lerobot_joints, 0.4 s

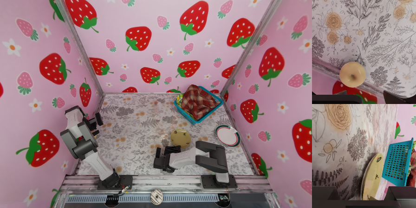R joints 77 115 56 -36 60 5, 198 -96 23, 84 -23 -49, 48 -12 87, 28. L joints 35 107 85 -68 6 97, 269 532 83, 4 -10 -99, -88 -47 1, 74. Camera -127 72 890, 64 -1 -77, -1 -100 0
{"right_j1.pos": 77.2, "right_j2.pos": 115.2, "right_j3.pos": 56.1, "right_j4.pos": -36.0, "right_j5.pos": 60.5, "right_j6.pos": 4.9, "right_grip.pos": 38, "left_j1.pos": 35.1, "left_j2.pos": 107.5, "left_j3.pos": 84.6, "left_j4.pos": -68.4, "left_j5.pos": 6.0, "left_j6.pos": 97.4, "left_grip.pos": 100}

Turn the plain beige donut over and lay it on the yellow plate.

{"right_j1.pos": 77.2, "right_j2.pos": 115.2, "right_j3.pos": 56.1, "right_j4.pos": -36.0, "right_j5.pos": 60.5, "right_j6.pos": 4.9, "right_grip.pos": 38, "left_j1.pos": 37.0, "left_j2.pos": 107.9, "left_j3.pos": 85.4, "left_j4.pos": -68.6, "left_j5.pos": 5.2, "left_j6.pos": 97.8, "left_grip.pos": 100}
